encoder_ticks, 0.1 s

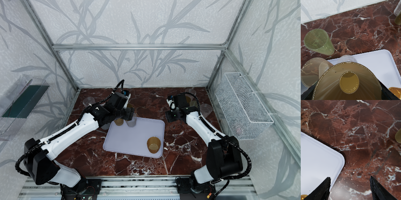R joints 15 86 63 -34 -4 -4, 369 -198 142, 50 21 -84, 34 -94 -3, 63. L joints -39 87 78 -39 -14 -14, 347 70 229, 64 -23 -73, -34 -94 0, 75. Camera -118 -60 883, 64 -1 -77, -1 -100 0
2216,3030,2767,1665,2003,2002,63,1602,3040,2936,1609,1891,1883,75

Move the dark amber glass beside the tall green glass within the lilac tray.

2137,3208,2964,1593,2054,2051,50,1617,2912,2773,1686,1842,1832,68
